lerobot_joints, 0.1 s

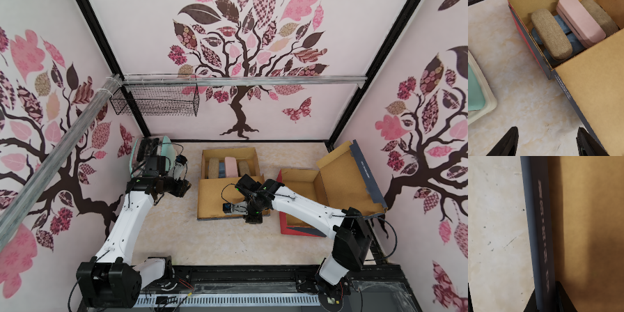R joints 51 99 80 -59 -7 -41, 208 -10 124, 3 24 -97, 100 4 4, 13. L joints 1 69 63 -49 17 21, 310 262 203, 55 -27 -79, -43 -90 1, 54. Camera -102 31 887, 64 2 -77, 4 -100 0
{"right_j1.pos": 51.1, "right_j2.pos": 98.6, "right_j3.pos": 80.2, "right_j4.pos": -59.5, "right_j5.pos": -7.3, "right_j6.pos": -40.9, "right_grip.pos": 14, "left_j1.pos": 0.8, "left_j2.pos": 69.2, "left_j3.pos": 63.4, "left_j4.pos": -49.4, "left_j5.pos": 16.7, "left_j6.pos": 21.3, "left_grip.pos": 58}

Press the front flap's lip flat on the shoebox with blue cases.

{"right_j1.pos": 46.8, "right_j2.pos": 106.2, "right_j3.pos": 91.9, "right_j4.pos": -71.4, "right_j5.pos": -15.0, "right_j6.pos": -48.2, "right_grip.pos": 4, "left_j1.pos": 0.8, "left_j2.pos": 69.2, "left_j3.pos": 63.4, "left_j4.pos": -49.4, "left_j5.pos": 16.7, "left_j6.pos": 21.3, "left_grip.pos": 58}
